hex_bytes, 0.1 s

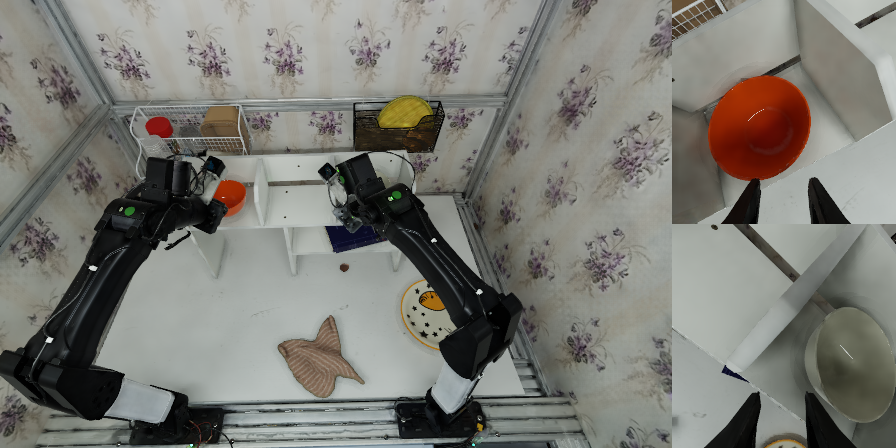R 33 559 544, -15 69 71, 73 -41 55, 31. L -279 539 522, 15 66 74, 90 22 -37, 32. Camera 876, 0 75 66, 100 1 0

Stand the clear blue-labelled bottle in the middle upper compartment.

7BC79A7BB7A381E77AA4179F7A178182087379CA32
